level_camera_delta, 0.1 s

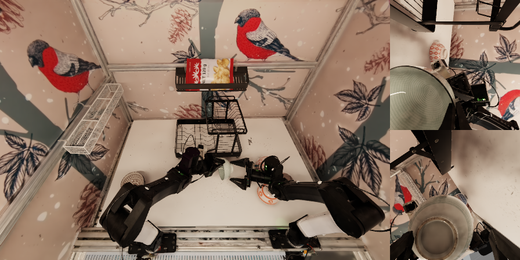R 174 740 382, -91 25 34, 2 84 -55, 88. L 115 673 394, 89 28 35, 25 -96 12, 3. Camera 855, -1 75 66, 100 2 0

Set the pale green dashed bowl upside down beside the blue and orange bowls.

R497487509504501502501 L500500500500500500497
